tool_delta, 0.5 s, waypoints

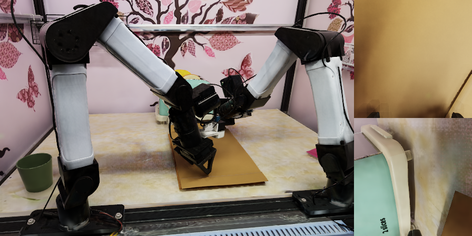R 159 329 929, -28 52 80, 7 85 -53, 0. L 66 357 601, 30 93 21, 59 0 -81, 61. Camera 399, 0 34 94, 100 0 0

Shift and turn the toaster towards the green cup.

R535452499504491492500 L529395409487530456510
